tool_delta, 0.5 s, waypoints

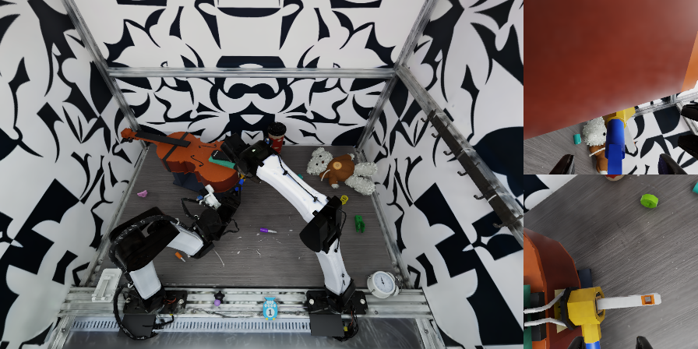R -22 653 529, 6 81 58, 85 27 -45, 30. L -85 727 489, 36 -4 93, 29 -95 -15, 52. Camera 897, 1 79 61, 100 -1 0

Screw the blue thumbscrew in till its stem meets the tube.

R500500500500500500501 L500502501500499501501
